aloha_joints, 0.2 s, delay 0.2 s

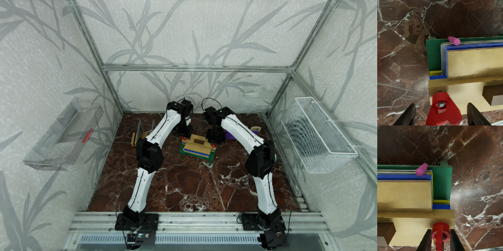R joints 31 126 124 -88 1 46, 360 -87 148, 0 0 -100, -27 -96 0, 21. L joints -26 133 137 -88 4 -9, 403 83 155, 4 -12 -99, -31 -94 10, 59. Camera -115 62 886, 64 -1 -77, 0 -100 1
[-0.448, 2.315, 2.388, -1.542, 0.067, -0.155, 0.62, 0.549, 2.199, 2.162, -1.532, 0.012, 0.806, 0.22]

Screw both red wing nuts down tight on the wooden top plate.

[-0.462, 2.314, 2.418, -1.546, 0.028, -0.233, 0.63, 0.549, 2.199, 2.162, -1.532, 0.012, 0.806, 0.00]
